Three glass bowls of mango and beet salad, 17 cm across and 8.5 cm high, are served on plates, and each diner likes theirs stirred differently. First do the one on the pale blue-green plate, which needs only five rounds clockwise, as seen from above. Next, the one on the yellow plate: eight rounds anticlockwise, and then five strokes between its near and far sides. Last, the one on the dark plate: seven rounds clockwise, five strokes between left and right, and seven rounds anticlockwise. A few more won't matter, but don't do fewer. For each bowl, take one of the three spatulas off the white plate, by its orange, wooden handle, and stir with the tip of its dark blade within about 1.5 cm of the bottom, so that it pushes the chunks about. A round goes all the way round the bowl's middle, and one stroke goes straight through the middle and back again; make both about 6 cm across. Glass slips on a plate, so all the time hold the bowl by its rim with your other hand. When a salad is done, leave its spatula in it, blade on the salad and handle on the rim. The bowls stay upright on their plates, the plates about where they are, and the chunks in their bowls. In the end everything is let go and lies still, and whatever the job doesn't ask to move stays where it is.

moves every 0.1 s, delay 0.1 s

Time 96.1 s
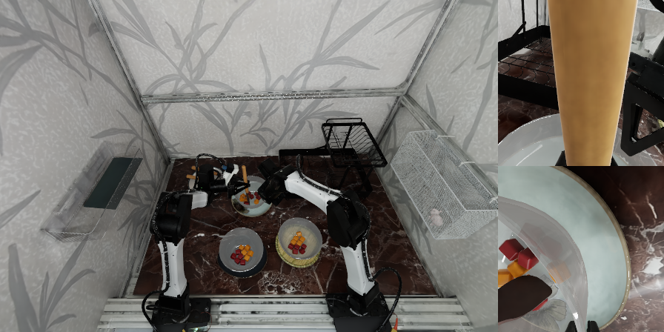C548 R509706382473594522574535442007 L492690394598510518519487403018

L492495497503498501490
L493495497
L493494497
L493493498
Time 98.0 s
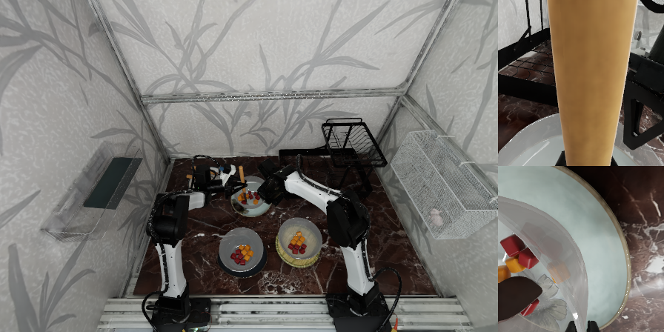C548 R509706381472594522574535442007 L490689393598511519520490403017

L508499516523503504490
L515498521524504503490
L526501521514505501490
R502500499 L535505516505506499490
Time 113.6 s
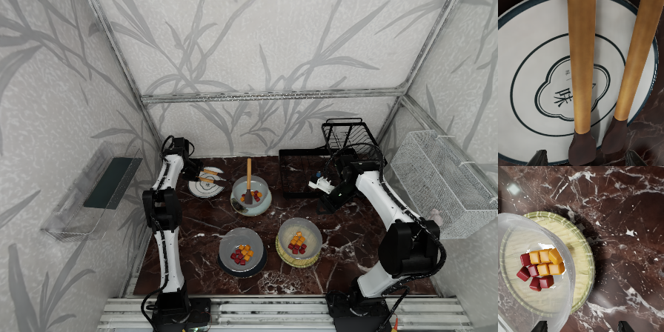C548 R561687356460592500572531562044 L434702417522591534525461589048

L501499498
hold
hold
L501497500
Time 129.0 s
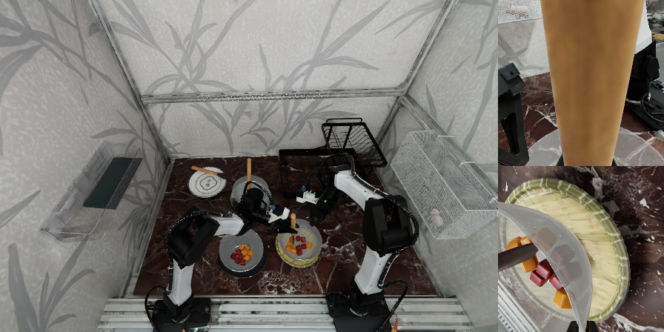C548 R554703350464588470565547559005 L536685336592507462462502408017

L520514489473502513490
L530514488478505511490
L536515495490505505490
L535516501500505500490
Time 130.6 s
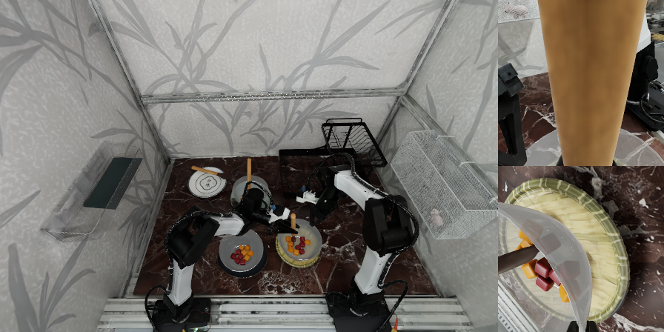C548 R554703350464588470566547559005 L536685335592507462461501408017

L519512489474502513490
L530513487478505510490
L535514493490506505490
L534517500500505500490
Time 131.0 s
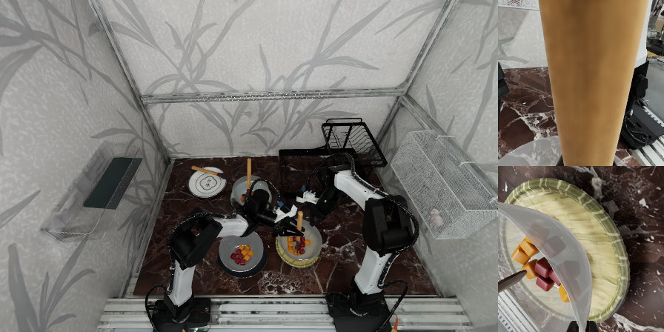C548 R554703350464588470566547559005 L544684331589507456457483411017

L523516509511503495490
L514515515519501491490
L498516517518498492490
L487517518514496495490
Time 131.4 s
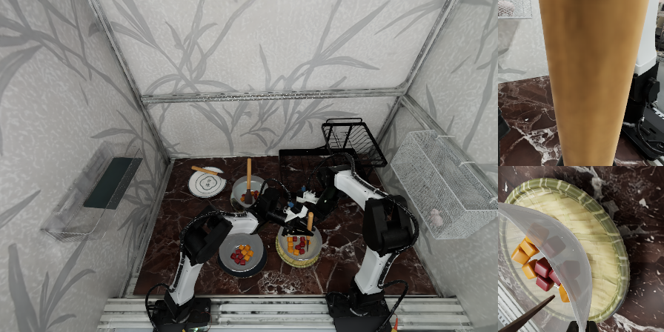C548 R554703350464588470566547559005 L550683333588506454453500411017

L486518515508496498490
L488518512504496500490
L493515508501496501490
L495514508501496501490
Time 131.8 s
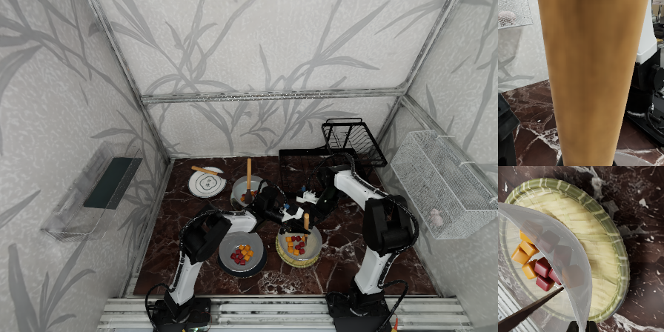C548 R554703350464588470566547559005 L548685334588506454453508412017

L496513508500496502490
L496513508500495502490
L496513509499495502490
L497512509499495502490
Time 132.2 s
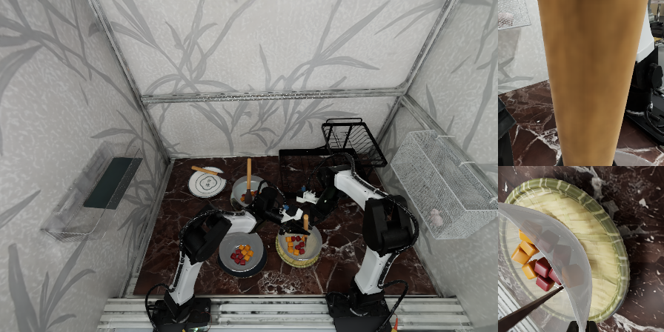C548 R554703350464588470566547559005 L547686335589506455455508411017

L499507507499497501490
L502503500
L502502495499503500490
L502502494499503500490
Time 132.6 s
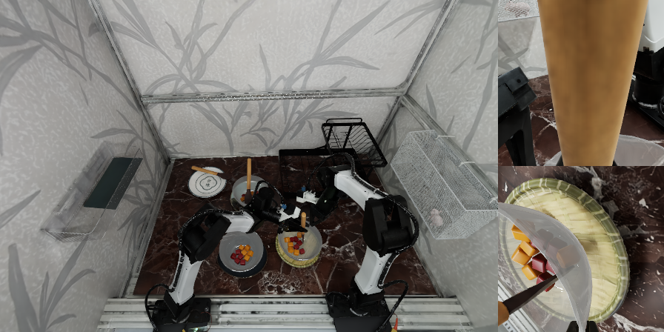C548 R554703350464588470566547559005 L546688338591508460459508409017

L502501494499503500490
L502499495
L501498496
L501498496
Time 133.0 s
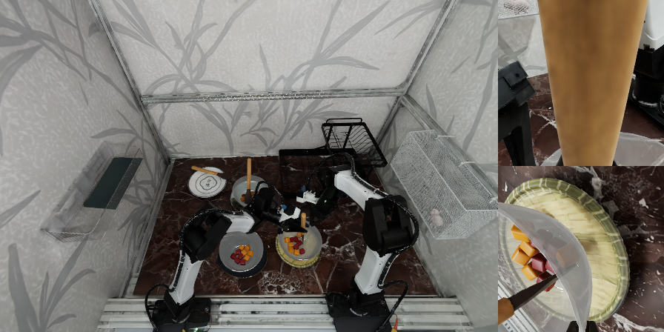C548 R554703350464588470566547559005 L546689338591508460459508409017

L501497497
L501497498
L501498500
L501498501
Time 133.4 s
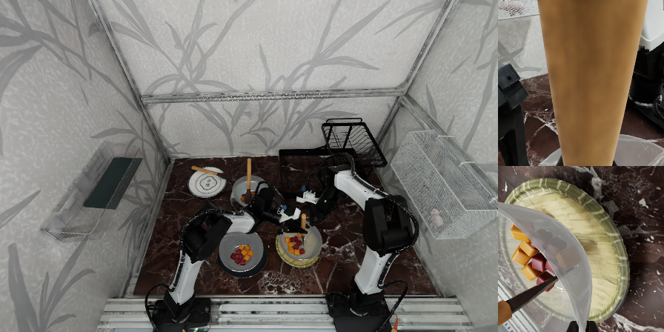C548 R554703350464588470566547559005 L546688337590507458457508410017

hold
hold
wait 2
L486502502506498498490
L473503505513496496490
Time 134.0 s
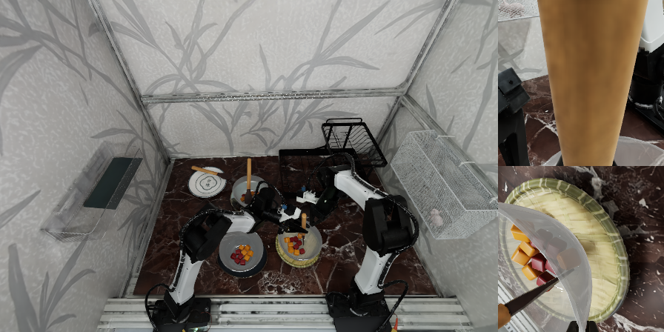C548 R554703350464588470566547559005 L547688337590507458457508410017

L465503503507494500490
L461497504499492503490
L470497500486493509490
L479498494478495512490
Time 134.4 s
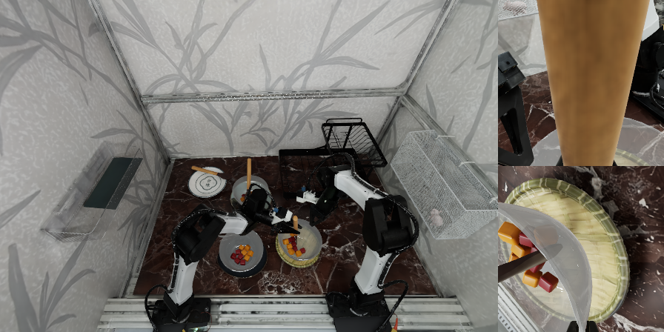C548 R554703350464588470566547559005 L537689337592509462461510408017

L495498488474498513490
L505498485472500513490
L518499484478503511490
L530498484484506508490
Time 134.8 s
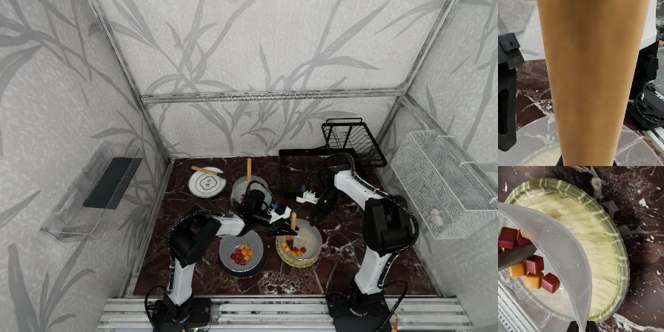C548 R554703350464588470566547559005 L537689335592510461462488408017

L535499492496507502490
L533503499505506498490
L521505506514503494490
L512504511522502490490
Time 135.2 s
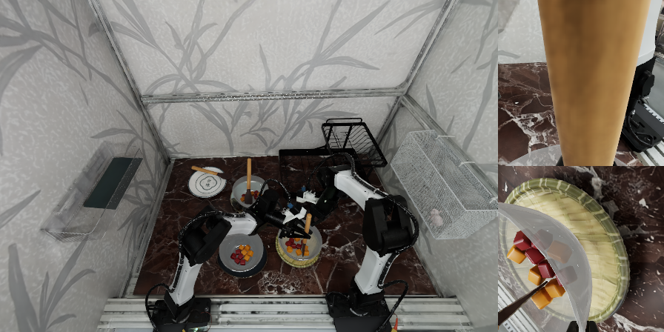C548 R554703350464588470566547559005 L549688332588509453455484412017

L497502514525500489490
L487502517527498489490
L475502516521496493490
L466499517517493495490
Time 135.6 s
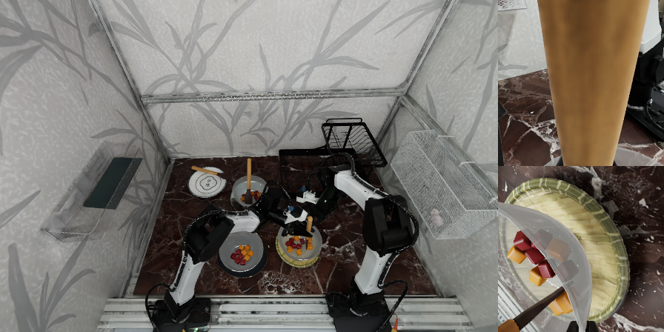C548 R554703350464588470566547559005 L549689335588510454453509412017

L461498510504491501490
L462498505495491506490
L472498498484492511490
L481499493477493514490
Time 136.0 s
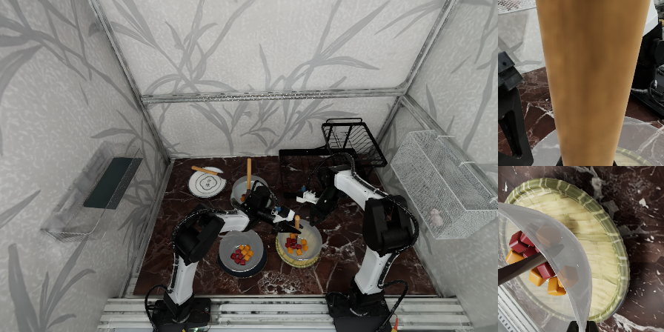C548 R554703350464588470566547559005 L540689337590512459458510410017

L495499488473496515490
L506499485473499515490
L520498485479502511490
L531496484486505508490
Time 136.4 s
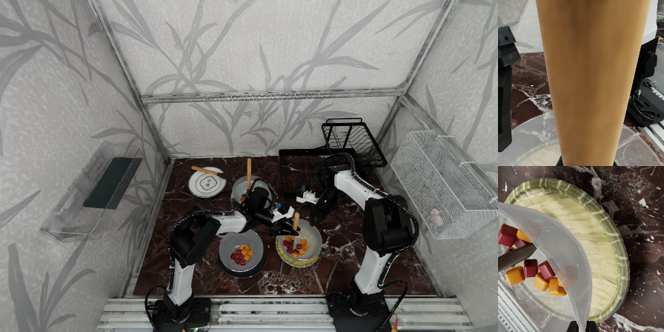C548 R554703350464588470566547559005 L540689334589514457460483410017

L535499491498506502490
L532503498506506498490
L520504506515504493490
L511503512523503489490
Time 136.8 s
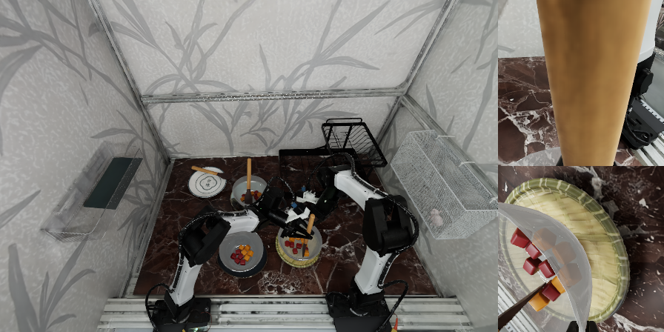C548 R554703350464588470566547559005 L550688331586513451453483413017

L495502514525500488490
L485502517525498488490
L473502517520495492490
L464500517514493495490
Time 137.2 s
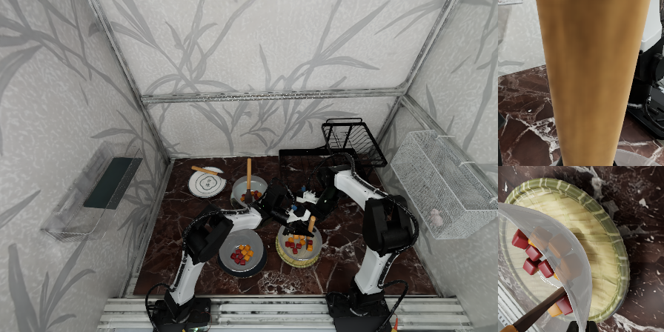C548 R554703350464588470566547559005 L550689334586514452450507413017

L461497511504491500490
L462497506494490505490
L472497499485491509490
L480498493477493513490
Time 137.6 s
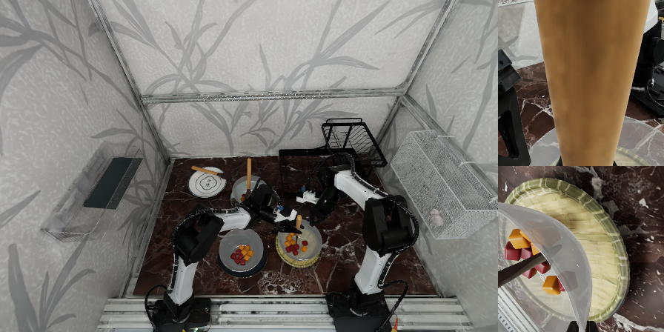C548 R554703350464588470566547559005 L540689337589515458456507410017

L496498489475496513490
L506498486474498514490
L518498484479501511490
L529497483486504507490
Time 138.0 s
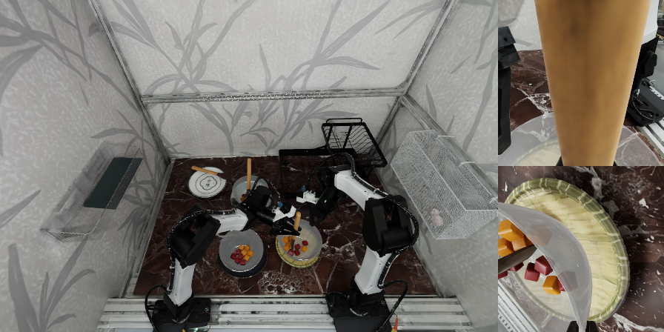C548 R554703350464588470566547559005 L540689334589516457460481410017

L533498491497506501490
L531502498506506496490
L519503507516504491490
L510503511523503487490
